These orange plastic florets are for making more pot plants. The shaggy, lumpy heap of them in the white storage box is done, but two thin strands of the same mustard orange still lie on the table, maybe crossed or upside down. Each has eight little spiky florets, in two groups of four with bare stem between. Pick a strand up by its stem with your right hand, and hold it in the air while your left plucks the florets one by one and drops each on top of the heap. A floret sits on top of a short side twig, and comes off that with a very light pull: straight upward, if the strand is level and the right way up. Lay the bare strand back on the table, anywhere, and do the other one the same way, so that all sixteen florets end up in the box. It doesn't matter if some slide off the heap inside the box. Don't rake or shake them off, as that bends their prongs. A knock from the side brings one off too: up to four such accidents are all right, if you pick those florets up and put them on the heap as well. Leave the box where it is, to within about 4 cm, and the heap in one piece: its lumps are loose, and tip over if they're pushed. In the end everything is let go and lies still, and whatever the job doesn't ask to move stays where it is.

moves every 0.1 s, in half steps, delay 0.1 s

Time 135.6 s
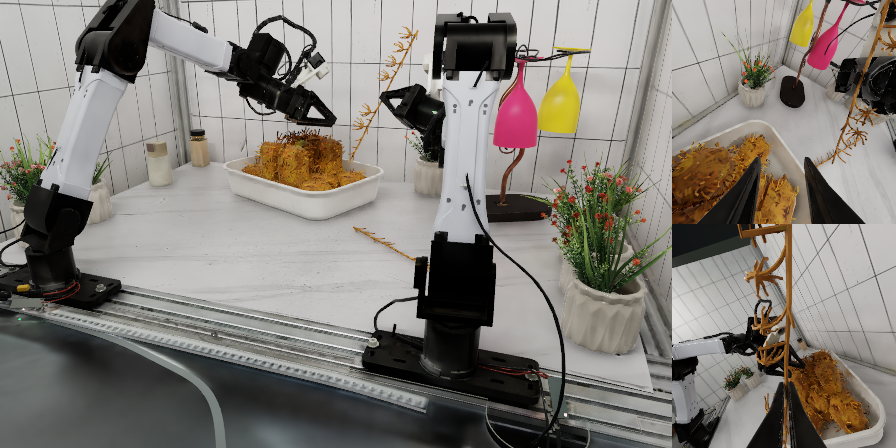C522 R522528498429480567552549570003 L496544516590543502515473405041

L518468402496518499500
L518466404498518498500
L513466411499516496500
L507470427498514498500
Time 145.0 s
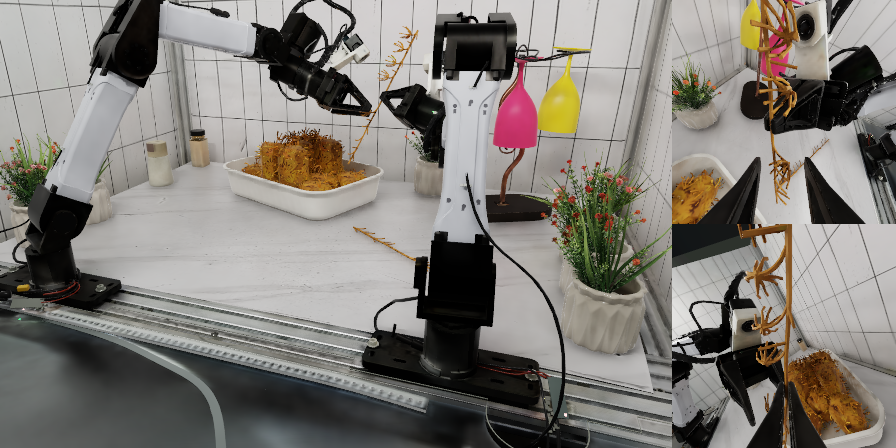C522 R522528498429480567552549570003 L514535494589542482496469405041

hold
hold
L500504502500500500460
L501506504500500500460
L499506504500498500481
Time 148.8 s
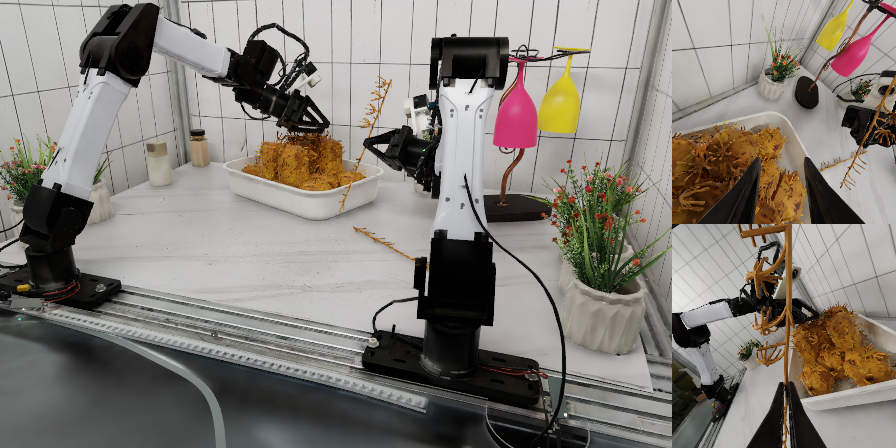C522 R513550491416494554541559570003 L492549523589545509529461413041

L517438427494492483500
L519436426496494482500
L517438429499498486500
L515442437501500487500
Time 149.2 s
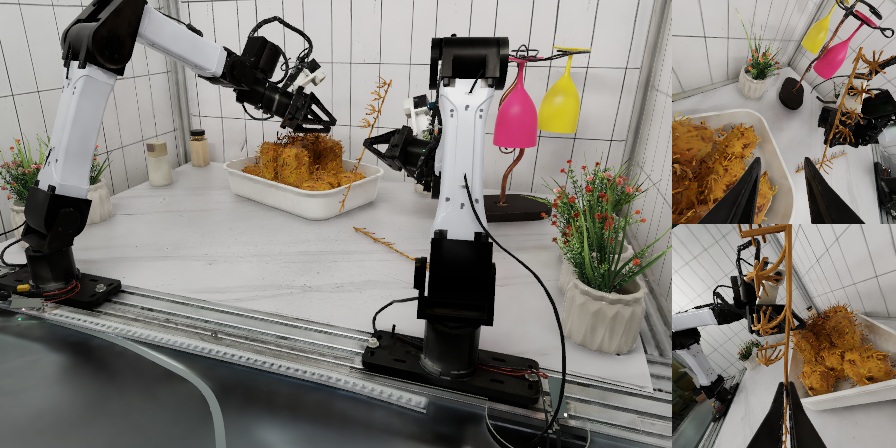C522 R513550491416494554541559570003 L496545510591542507527454415041

L509446449504502491500
L501458469505500493500
L498464474505500495500
L496468474505500495500
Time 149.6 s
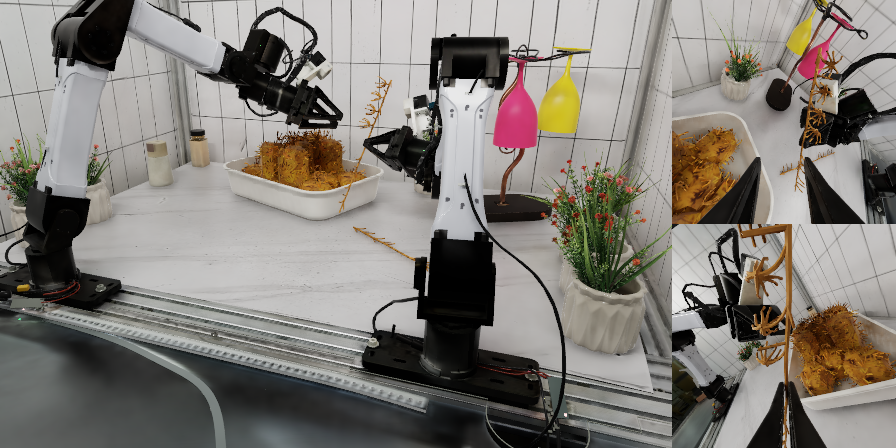C522 R513550491416494554541559570003 L499541502592539504523454414041

L498468470503500495500
L498464472505500495500
L497462476505500493500
L495464479505498495500
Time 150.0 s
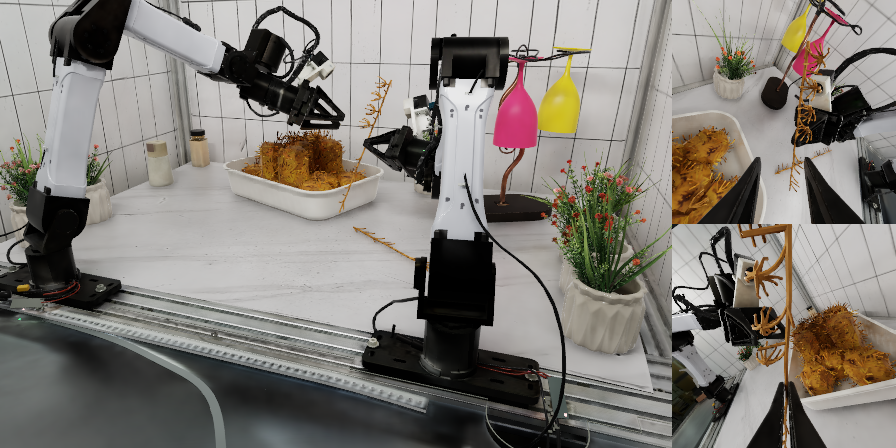C522 R513550491416494554541559570003 L501541499592539501521454414041

L495468479505500495500
L497466476505500495500
L494468481503498495500
L491470486503498495500
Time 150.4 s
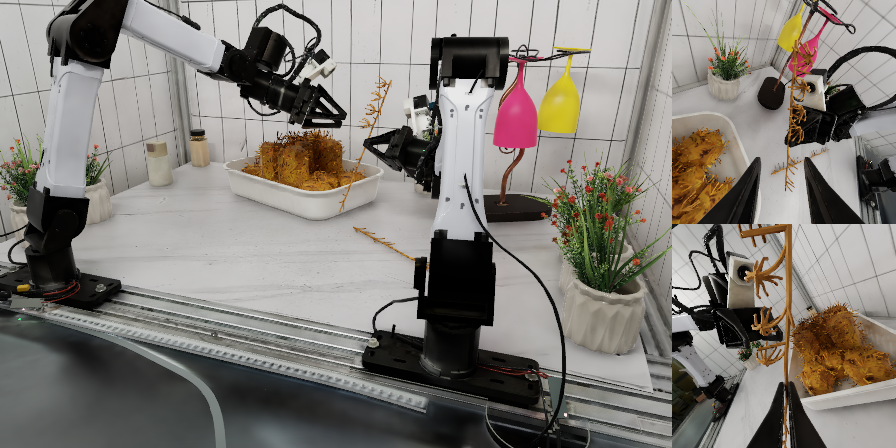C522 R513550491416494554541559570003 L501540496592538500519454413041

L490472492503496495500
L490472494503496495500
L490472494503496495500
L490472494505496495500
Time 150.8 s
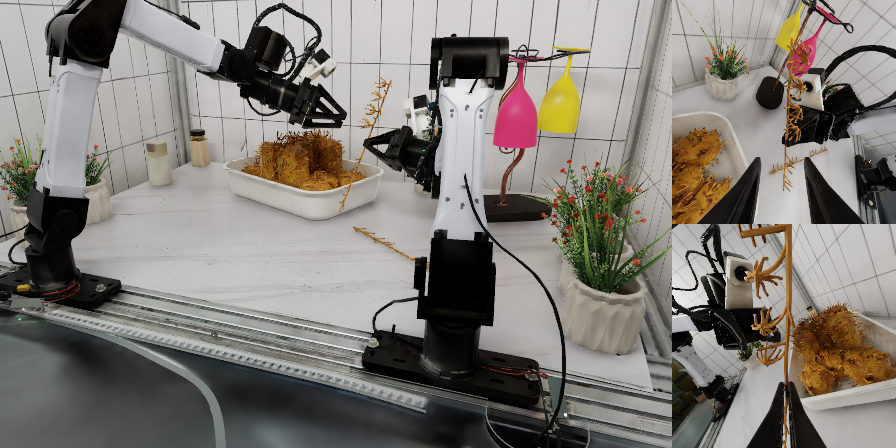C522 R513550491416494554541559570003 L501540495592538500519454414041

L493474495505498495500
L496482499
L500494502
L500504502
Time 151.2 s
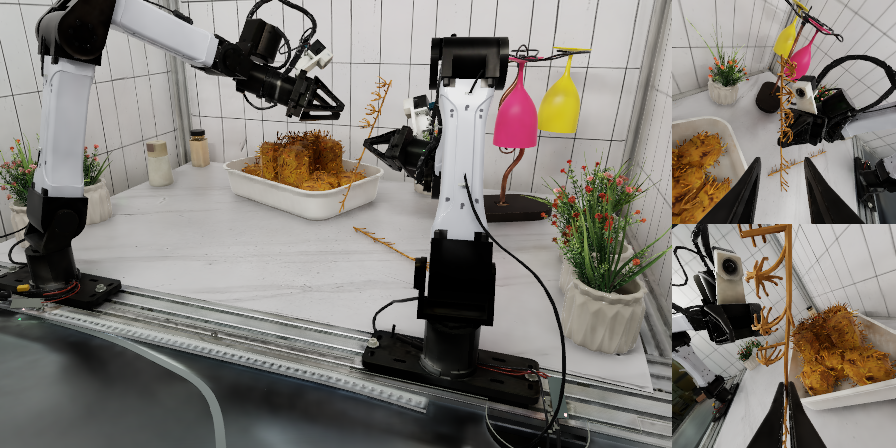C522 R513550491416494554541559570003 L500535495593536502519455413041

L500506502
L500506500
L500506500
L500506500
L500506500
L500506500
L500506500
L500506500
L500506500
L500506500
L500504500
L500504502
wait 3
L522512497498504500500
L540518495498510500500
L544518495498510500500
L536504496500508498500
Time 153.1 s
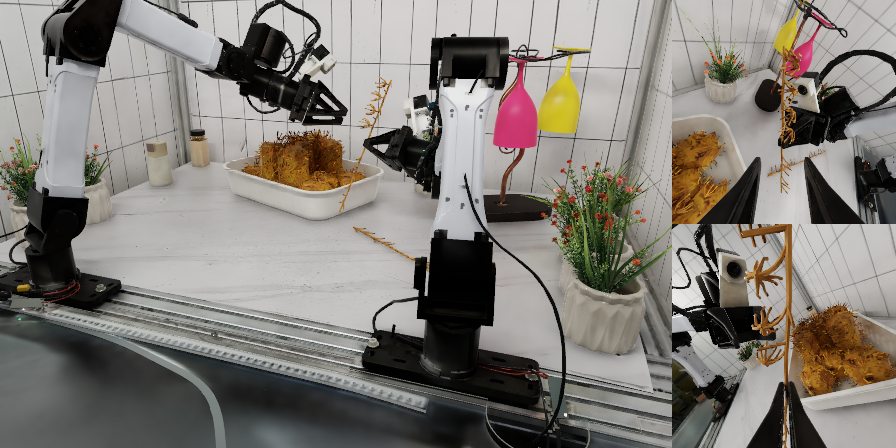C522 R513550491416494554541559570003 L502538494593537501519454413041

L524488497502506498500
L525482501503506495500
L529486500503506495500
L532498495502508498500
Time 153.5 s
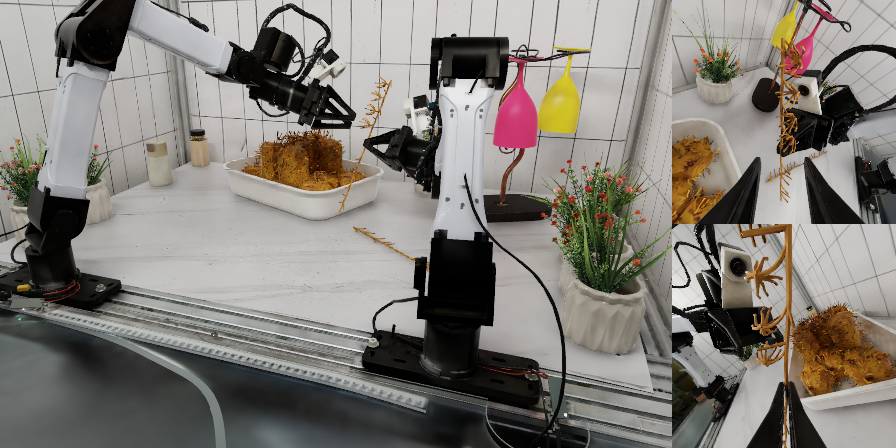C522 R513550491416494554541559570003 L506540494593537498517454413041

L530502496500508498500
L530496498502508498500
L520492498502506498500
L520492496502506498500
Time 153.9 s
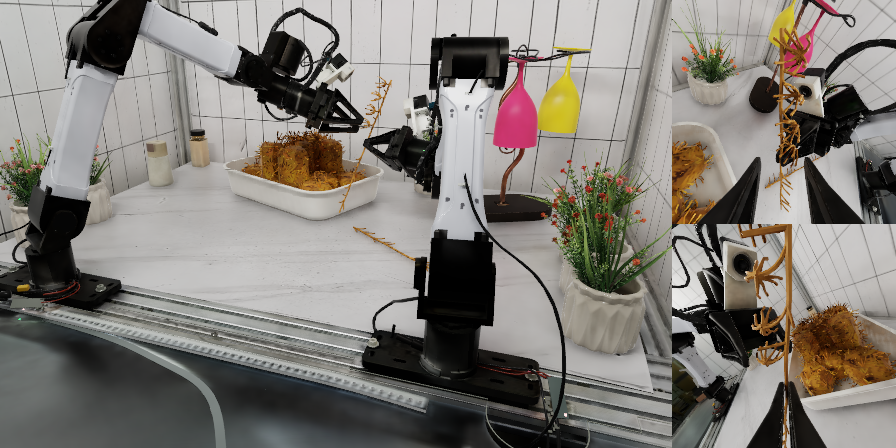C522 R513550491416494554541559570003 L510542494592538496515454413041

L521494493502506498500
L525496494502506498500
L523496495502506498500
L516494499
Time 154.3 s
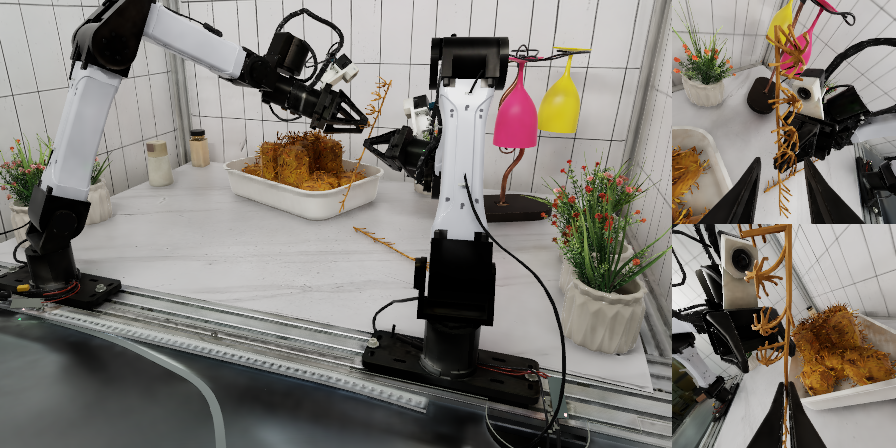C522 R513550491416494554541559570003 L512542494592538495514454412041

L510490500
L508488500
L508488500
L508488500
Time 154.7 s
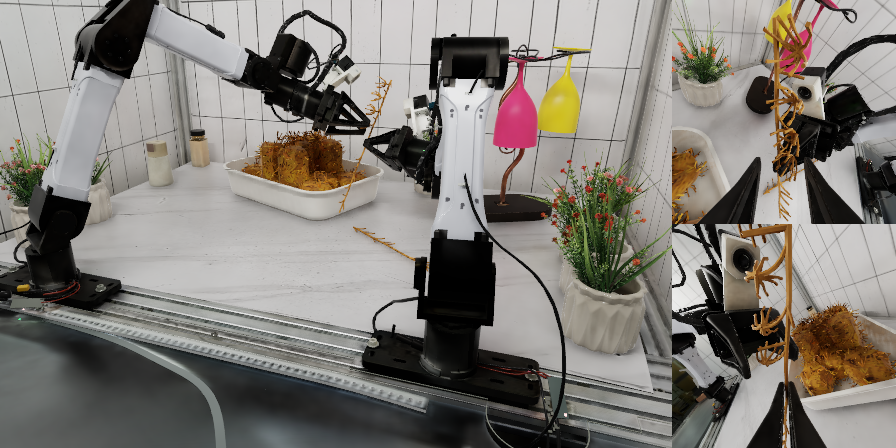C522 R513550491416494554541559570003 L513543493592538494514454412041

L506490499
L503498497
L503502495
L502502498
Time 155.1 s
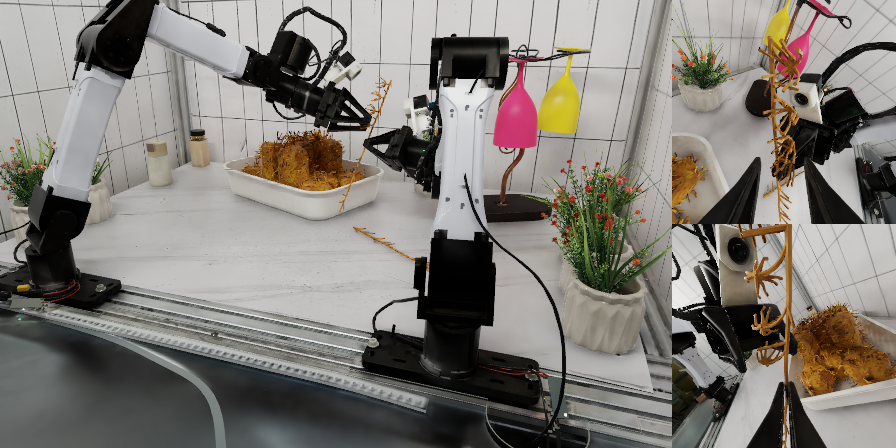C522 R513550491416494554541559570003 L514541494593537494512454412041

hold
hold
hold
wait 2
L500500500500500500460
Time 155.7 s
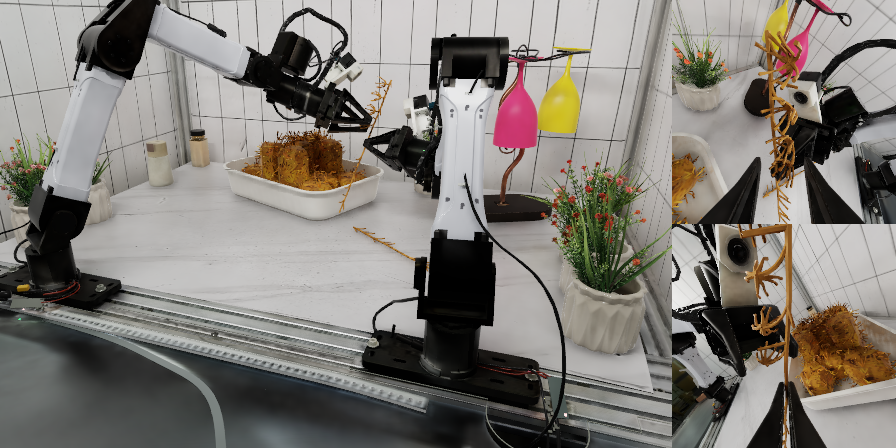C522 R513550491416494554541559570003 L514541493593537493512454412041

L502500500500500500460
L500500502500500500481
L498500502500498500481
L492500508500498500481
L486500511500496500490
L477500517500494500490
L471498519500492500490
L469498517498492500490
L467498519498492500490
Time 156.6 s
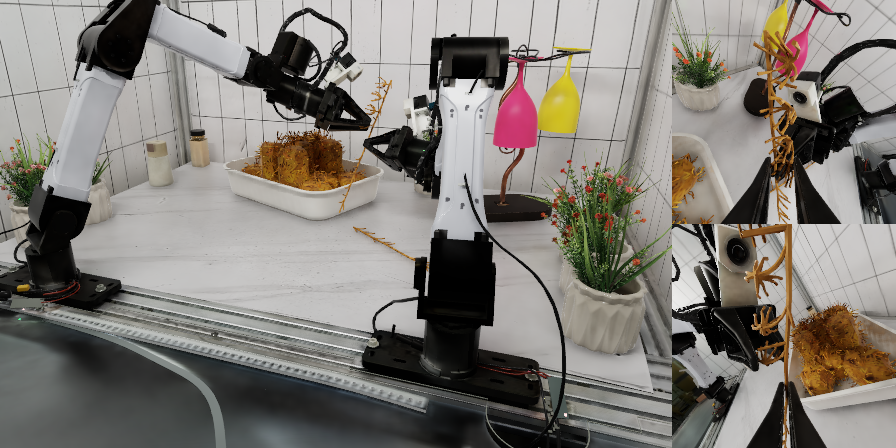C522 R513550491416494554541559569003 L514541493593537493511454412020

L449500540507488503490
L434500555513486503490
L424498566519486504490
L419492569524486505490
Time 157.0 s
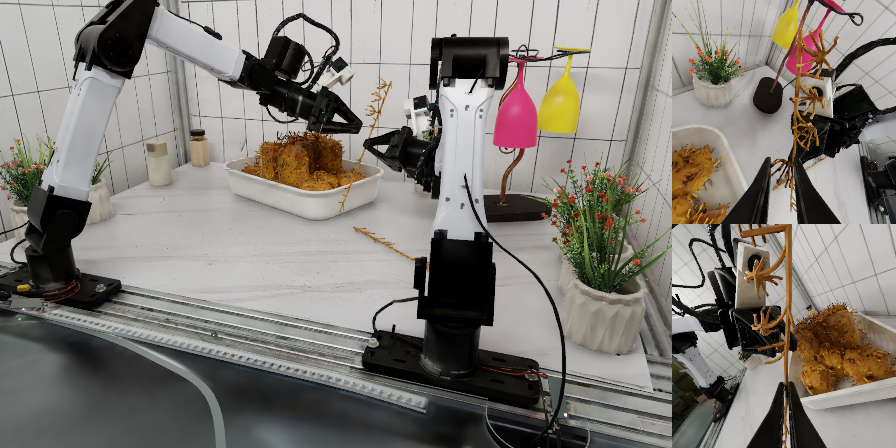C522 R513550491416494554541560569003 L508544499592538497515456412020

L420486566528488504490
L421486562528488504490
L423490562528488506490
L421492562528488506490
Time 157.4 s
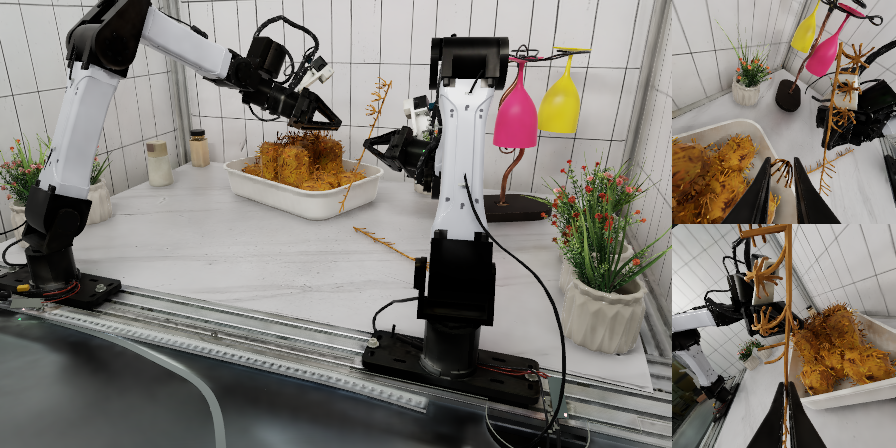C522 R513550491416494554541559569003 L498545511592540506521466409020

L422494564526488509490
L422494564526488509490
L422494566520486506490
L425494568513482505490
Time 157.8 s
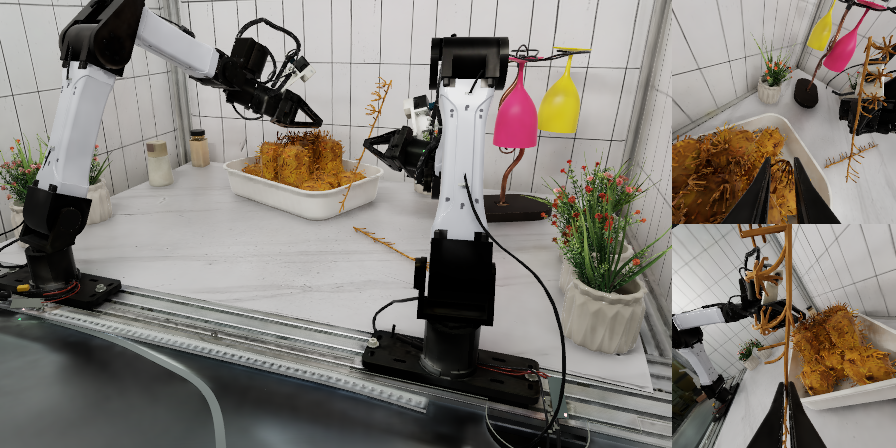C522 R513550491416494554541559570003 L488546521590542515527476407020

L427494569509480502490
L429496571504478501490
L441498560504482501490
L454502551502484502490
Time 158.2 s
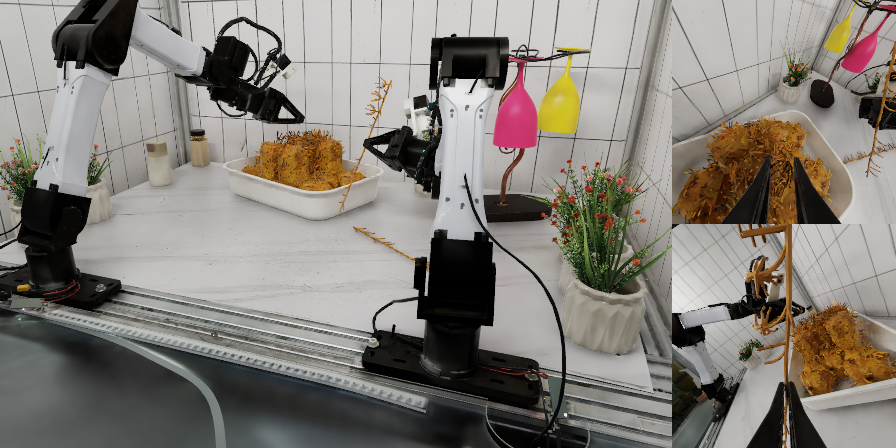C522 R513550491416494554541559570003 L478545530588542523534480408020

L472504533500490502523
L484502520500492502523
L505494493494496499519
L524490470487498497500
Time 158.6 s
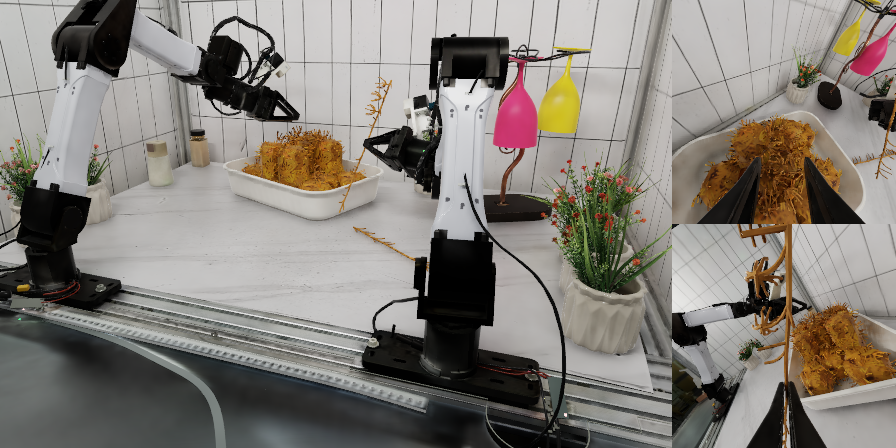C522 R513550491416494554541559570003 L474545535587541527537481409041

L537482453483500496500
L548476440478502494500
L551470434478504493500
L547462434478502493500
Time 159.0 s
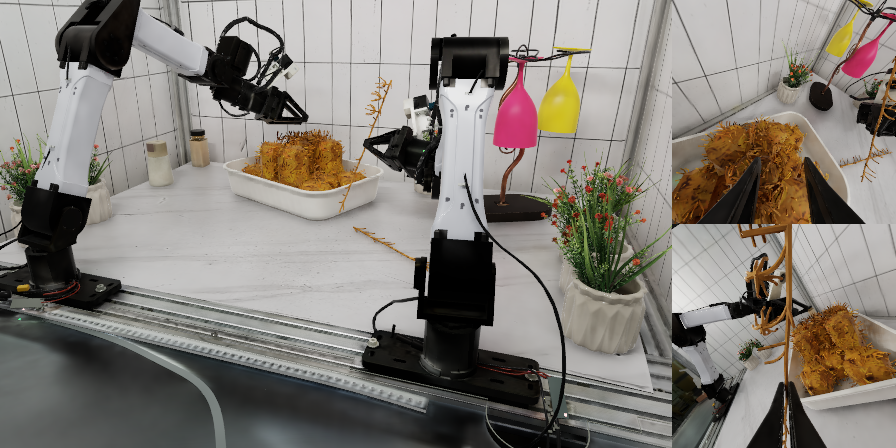C522 R513550491416494554541559570003 L481546529588542521534473410041

L543452435477502491500
L543448433477502491500
L542446431479504490500
L545444433479504490500
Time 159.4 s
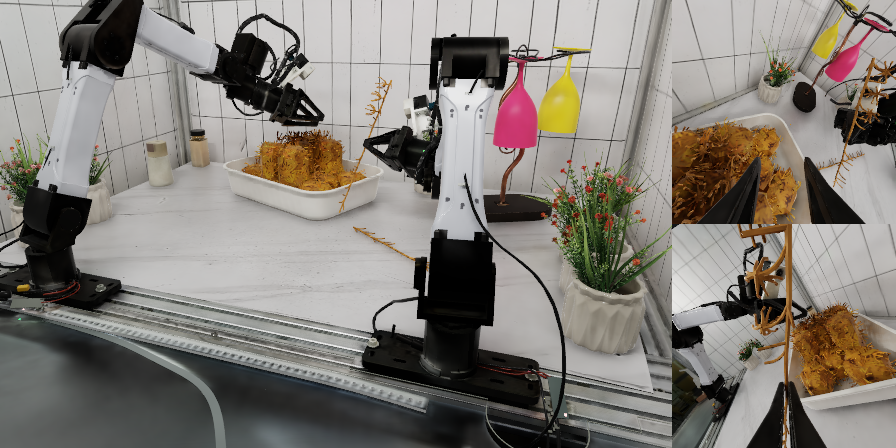C522 R513550491416494554541559570003 L490544519590542513530462412041

L545442433482506492500
L545440433486508491500
L547436433494510489500
L545438433498512490500
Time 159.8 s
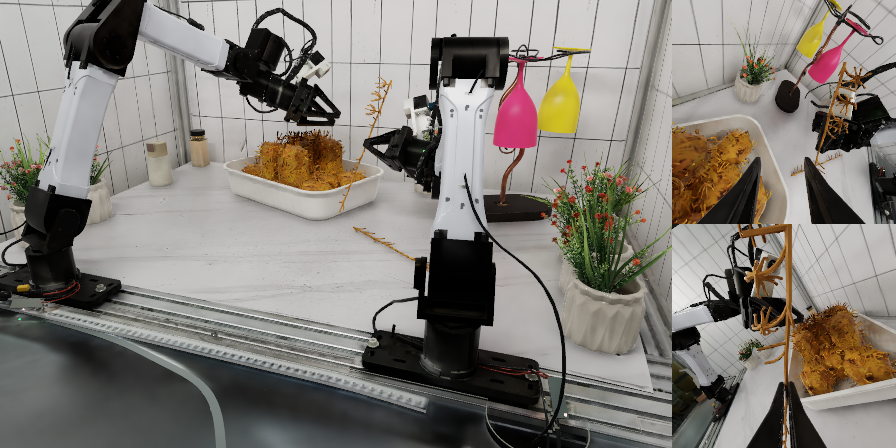C522 R513550491416494554541559570003 L499541509591541505525454415041

L545436433502514489500
L540434440506512489500
L529442453506510490500
L516452472505504493500
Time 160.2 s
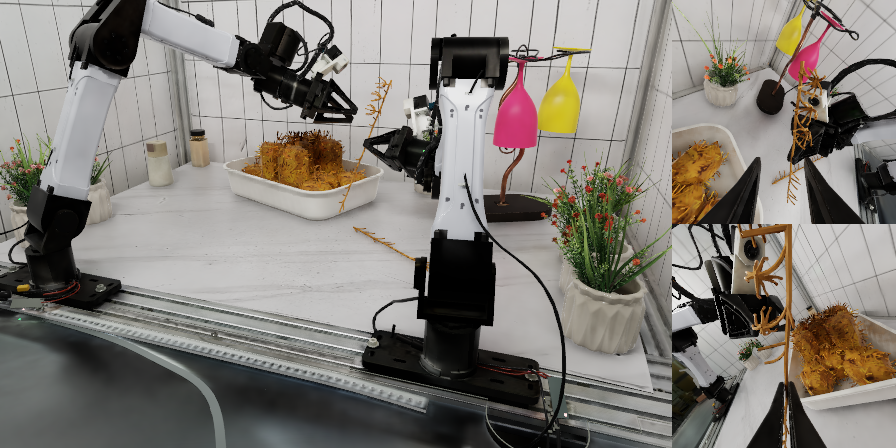C522 R513550491416494554541559570003 L508538499592539497517453414041

L510458490505502493500
L509468496503500493500
L514478497
L519490494499502496500
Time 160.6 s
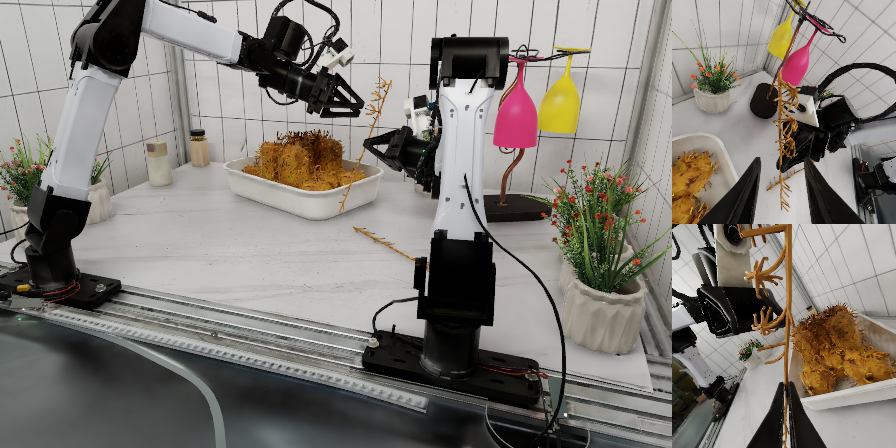C522 R513550491416494554541559570003 L510535497593537495514454412041

L522496497
L522504499500502498500
L515506501
L515504501
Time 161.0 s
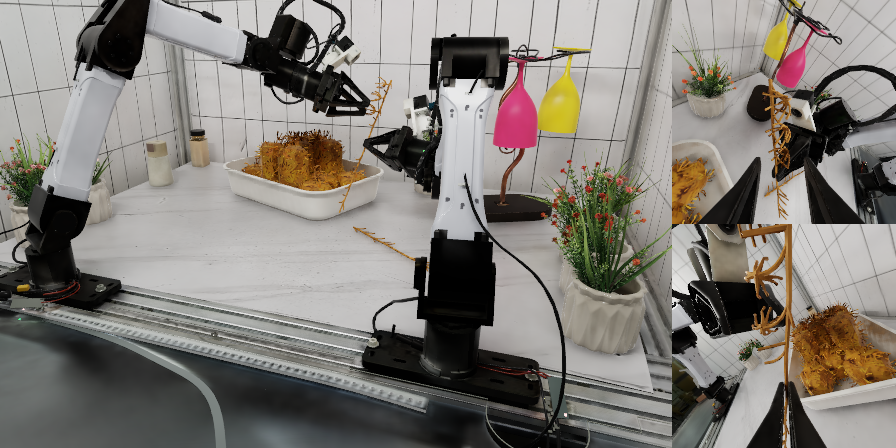C522 R513550491416494554541559570003 L513534496593536494512455412041

L515500503
L517500504500500498500
L517502504
L511502504
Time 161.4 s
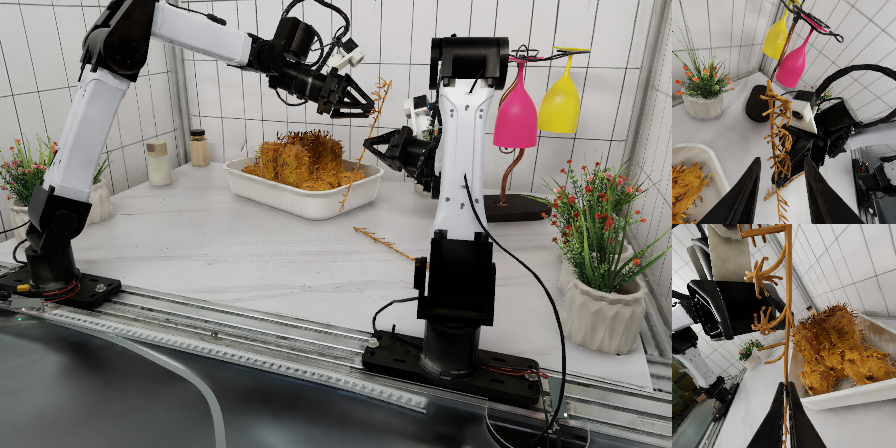C522 R513550491416494554541559570003 L515535496593536493511455412041

L507502503
hold
hold
hold
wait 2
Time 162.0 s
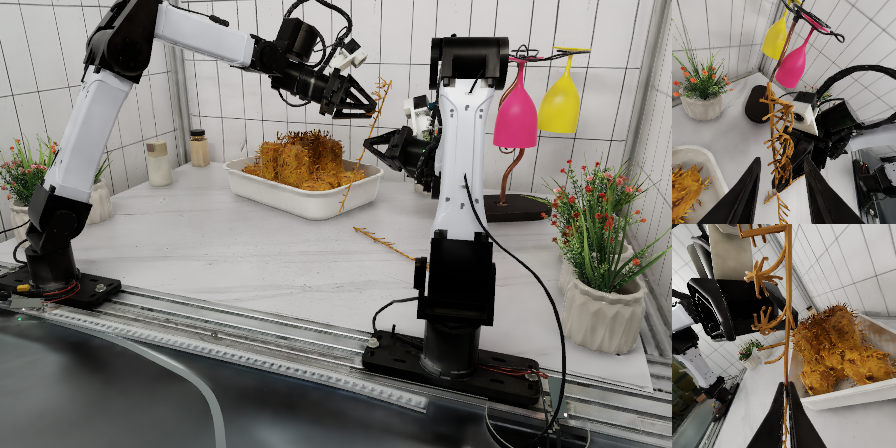C522 R513550491416494554541559570003 L516535497593536493511454412041

hold
hold
hold
hold
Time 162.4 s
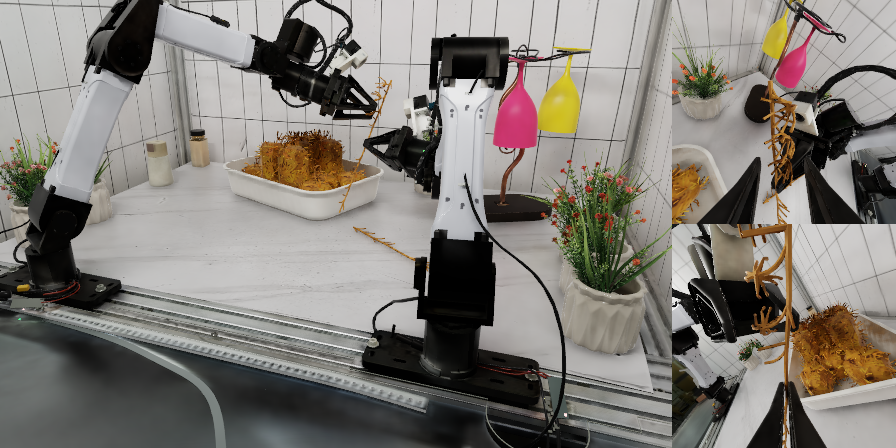C522 R513550491416494554541559570003 L516535497593536493511453412041

hold
hold
hold
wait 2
L500502500500502500460
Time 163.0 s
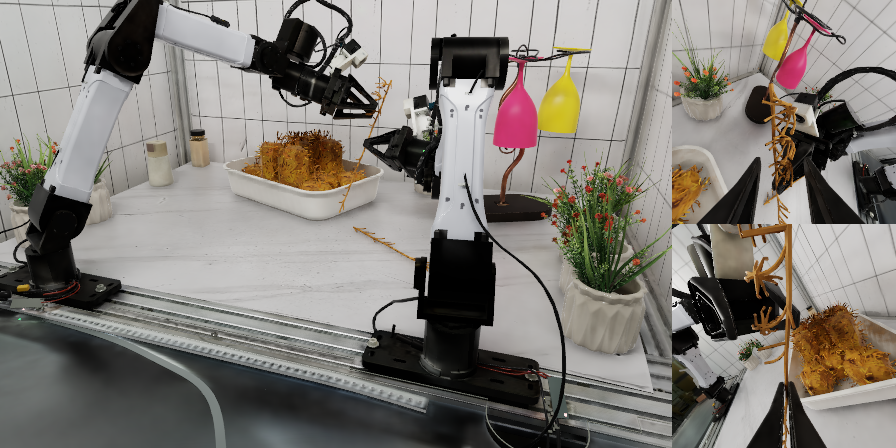C522 R513550491416494554541559570003 L517535497593536493511454412041

L502504500500502500460
L500504502500502500481
L498506502500500500481
L491504506500498502481
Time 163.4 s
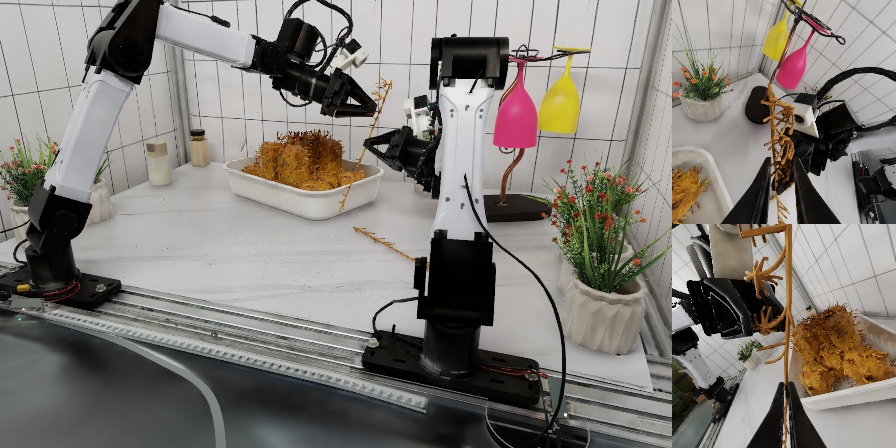C522 R513550491417494555541559569003 L517535497593536493511454412020

L486504509
L477504515498496502490
L469504519498494502490
L469502517498494502490
L465502518498494502490
L449508538503490505490
L433514558508486507490
L424514566514486507490
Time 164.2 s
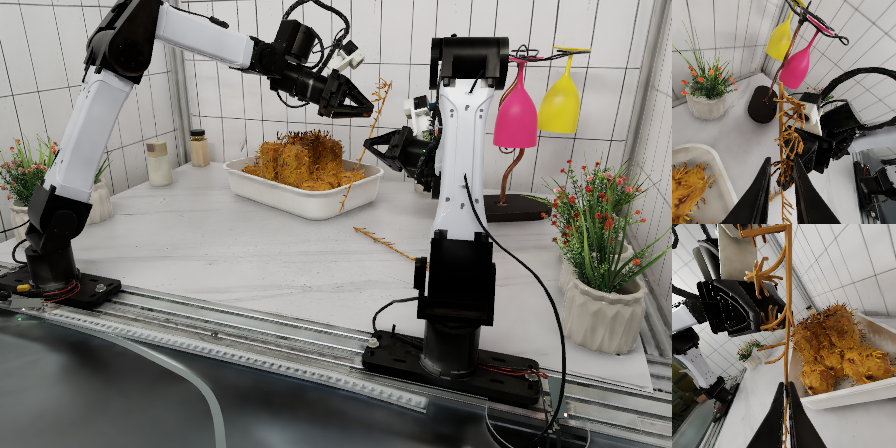C522 R513550491416494554541560569003 L514536500593536495513454412020

L422512564516488509490
L424508557518490508490
L426506555518492508490
L426508555518492508490
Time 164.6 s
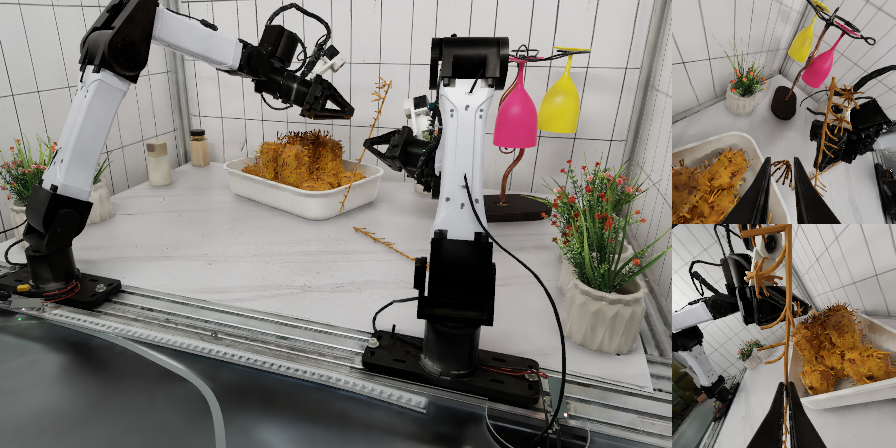C522 R513550491416494554541559570003 L505539512592539504521461410020

L426512555517492511490
L426514555517492511490
L428518555517492511490
L430518556515492511490
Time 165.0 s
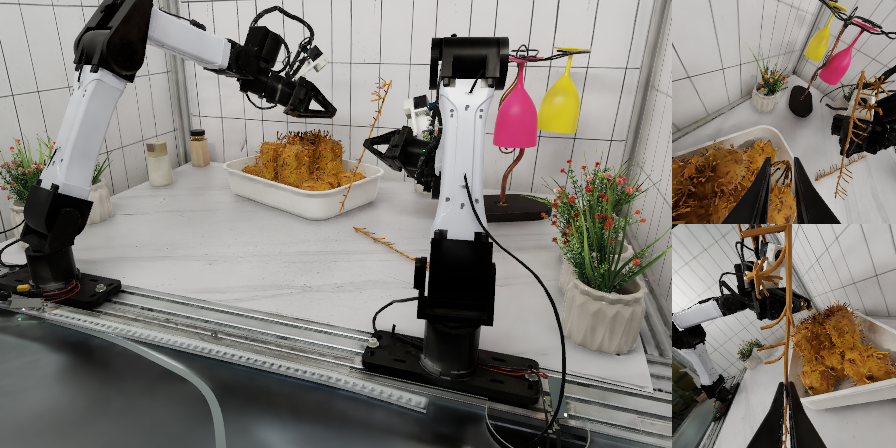C522 R513550491416494554541559570003 L495541522590541513526469409020

L431520560512490510490
L432524562506488509490
L432528564502486508490
L432530564497486507490
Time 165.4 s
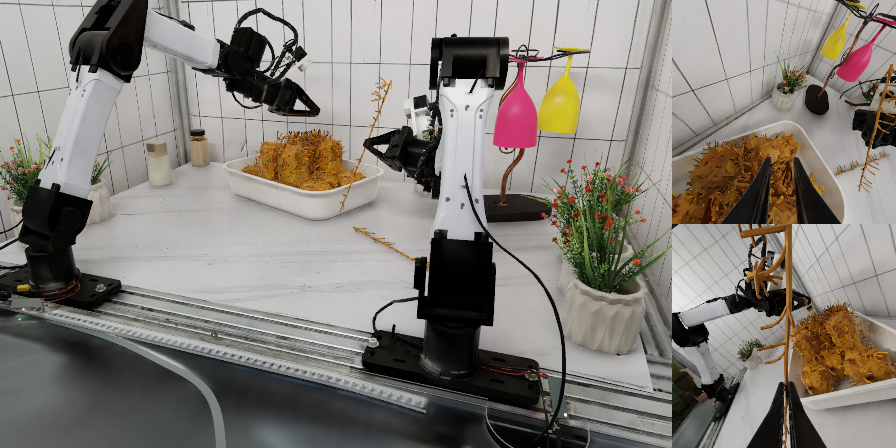C522 R513550491416494554541559570003 L486542532588542521533476408020

L434530563497486505490
L444522551497488503490
L455516538497490503490
L471506519498494502523
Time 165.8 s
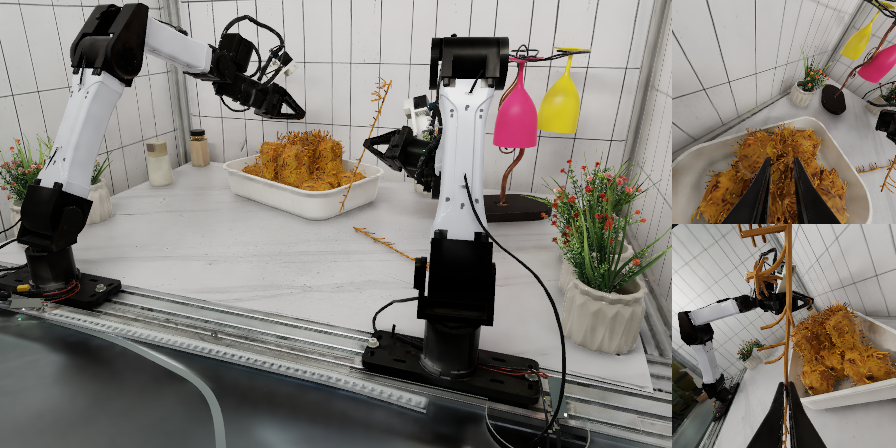C522 R513550491416494554541559570003 L477545542586543527540477411020

L483502508498498502523
L504494483492502500519
L521486463487504499500
L533480446483506496500
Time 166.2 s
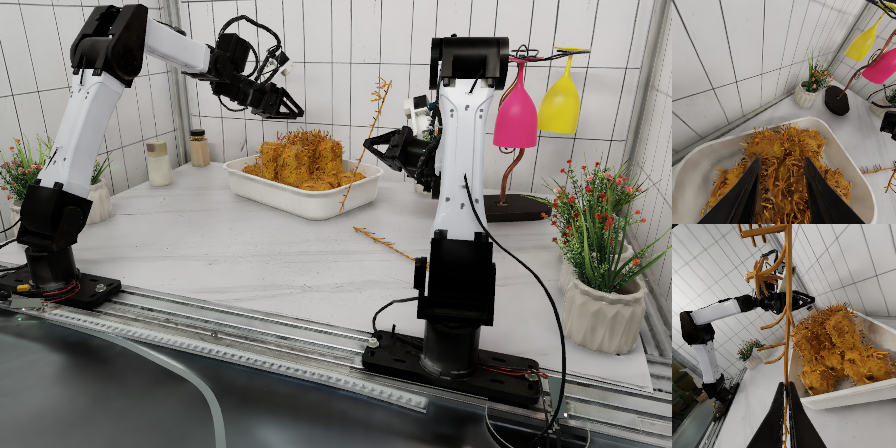C522 R513550491416494554541559570003 L476545543585543529541476412041

L543470433480508494500
L549460424480508494500
L544452421480508492500
L540444422482508492500
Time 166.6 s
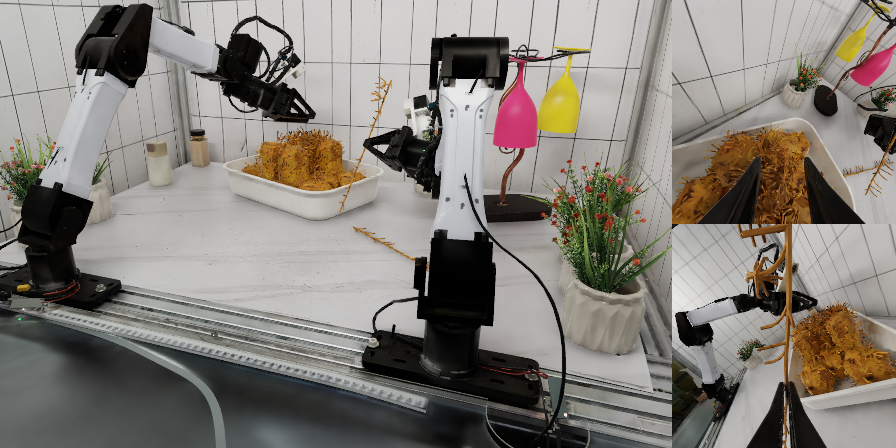C522 R513550491416494554541559570003 L483545537587544523538470413041

L536442422482508492500
L536446421480508492500
L536450421478508493500
L538448420480510492500
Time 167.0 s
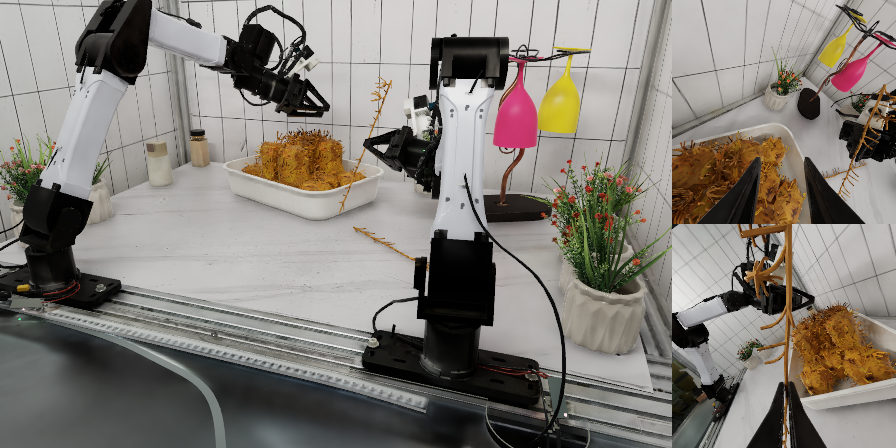C522 R513550491416494554541559570003 L492540528589543517534462414041

L538446420480510492500
L536442421486512493500
L536436422490514492500
L536428422498516490500
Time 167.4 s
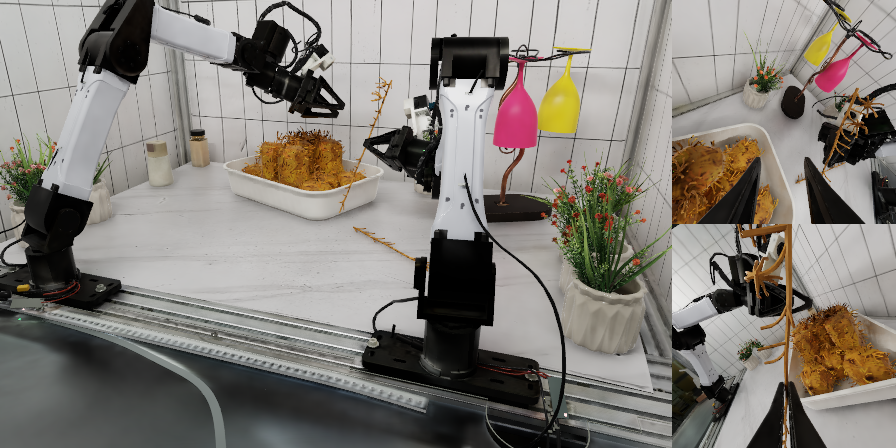C522 R513550491416494554541559570003 L501538517590543508529453417041

L538424422502518489500
L534426423504518489500
L531430428506516490500
L520436440504514491500
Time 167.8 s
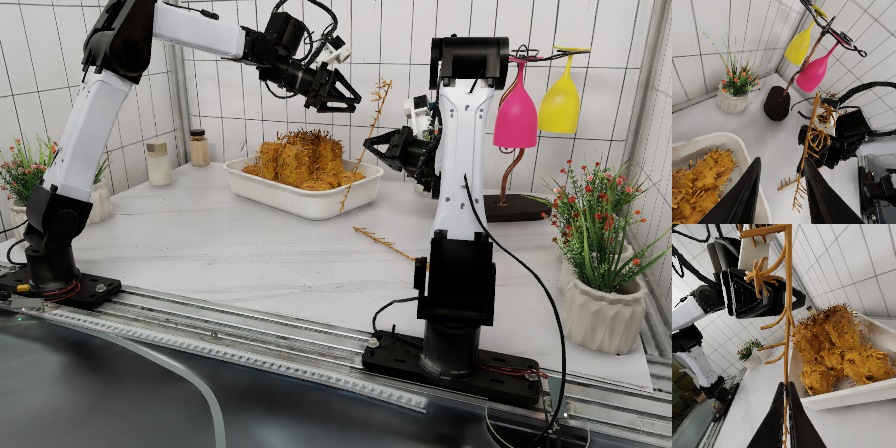C522 R513550491416494554541559570003 L510534507592540500521452415041

L508446461505510493500
L501454477503506493500
L501464485501504496500
L507474484501506496500
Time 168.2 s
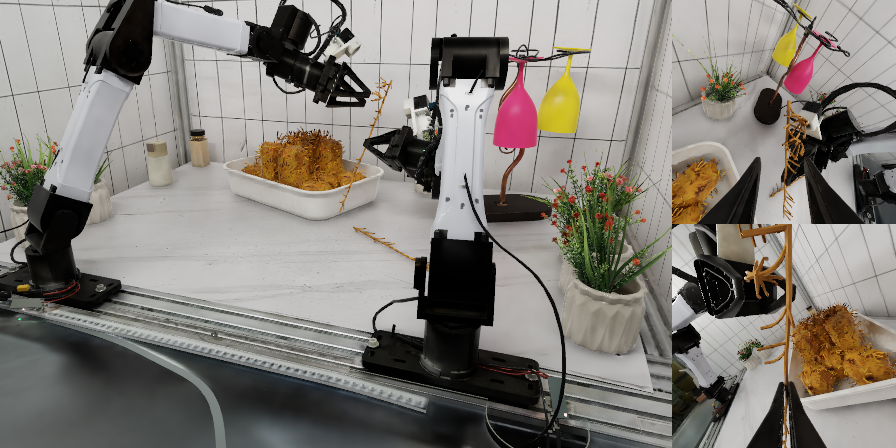C522 R513550491416494554541559570003 L513530502592538497516454413041

L515482482499506496500
L517496484498508498500
L518506488496506501500
L510512492496506501500
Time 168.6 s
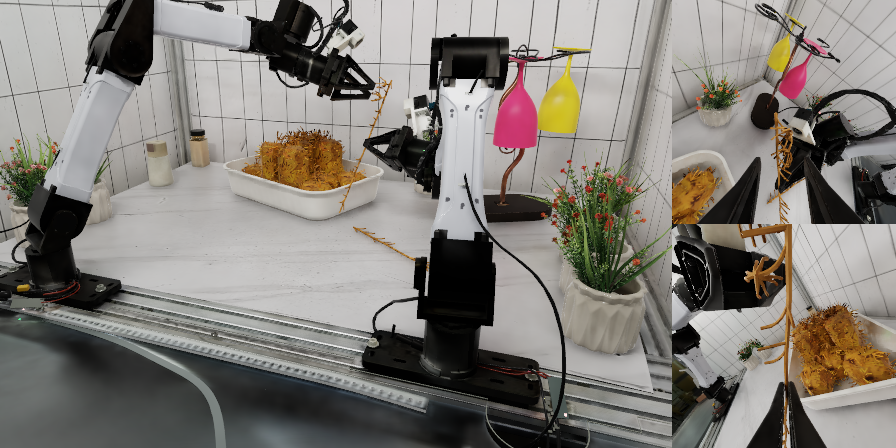C522 R513550491416494554541559570003 L515526501593536497514455412041

L508514492497504503500
L509512494496504501500
L513512495496506501500
L513512495496506501500
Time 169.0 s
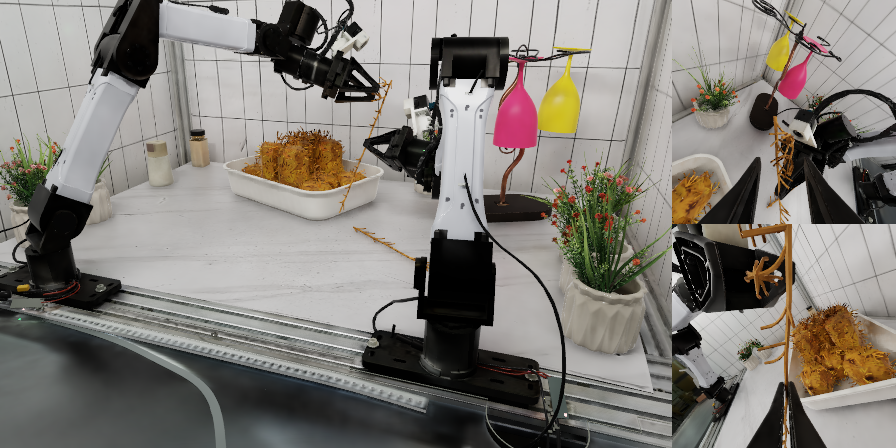C522 R513550491416494554541559570003 L518528501593536496513455412041

L509510494496504501500
L502508491
L498504490
L498504492
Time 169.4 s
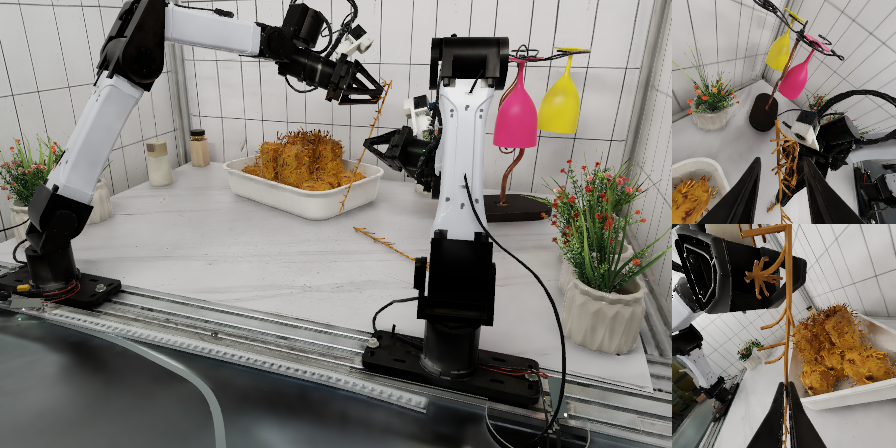C522 R513550491416494554541559570003 L519529502593536495512455411041

L496504493
L496504493
L496504493
L496504493
L497504495
L497504497
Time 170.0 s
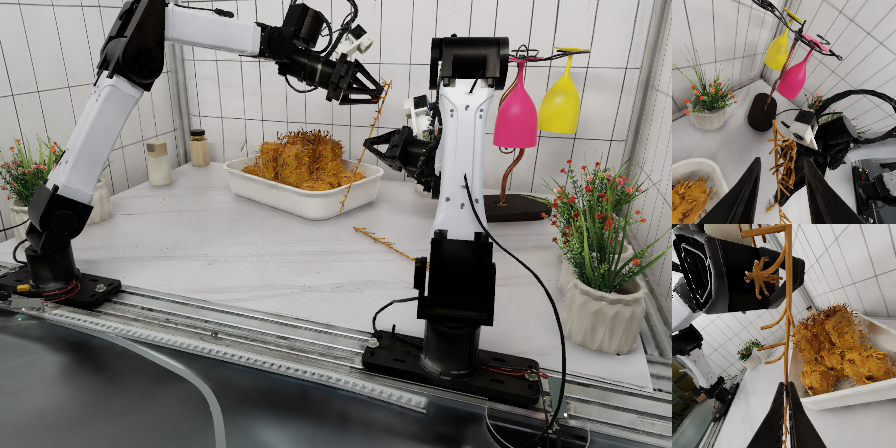C522 R513550491416494554541559570003 L520529501593535494512455412041

L497504497
L498506498
L498504498
hold
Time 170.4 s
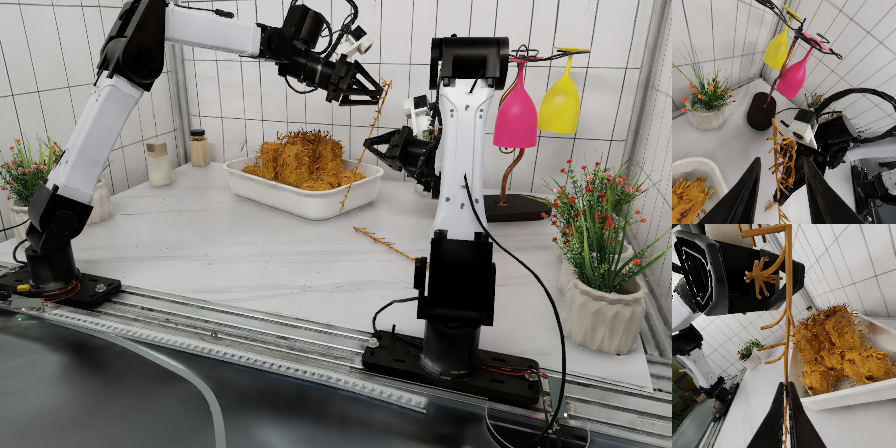C522 R513550491416494554541559570003 L519529501593536493511454412041

hold
hold
hold
L500496498500500500460
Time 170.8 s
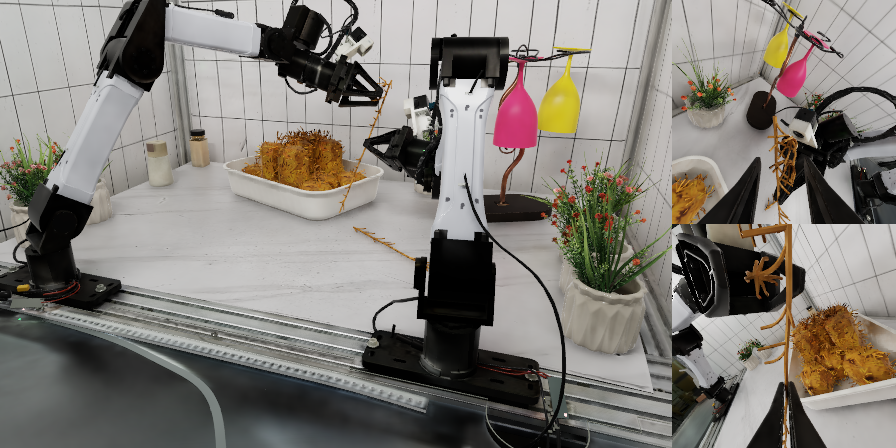C522 R513550491416494554541559570003 L519530500593536493511454412041

L500496498500500500460
L498498500502500500481
L497498503502500500481
L491496506500498500481
L484496510500496502490
L477496515
L471496517500494502490
L468496515500494502490
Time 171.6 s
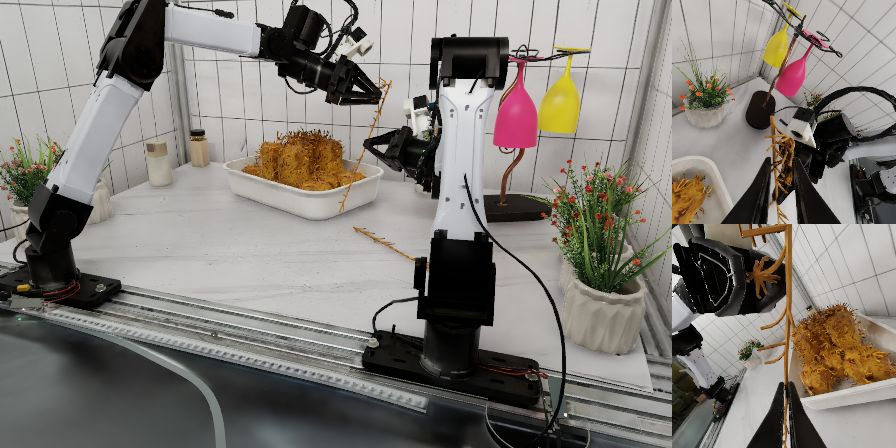C522 R513550491416494554541559570003 L519530500593536492511453412020

L469494517500492502490
L455504538505492505490
L441514556510490506490
L429516567514488507490
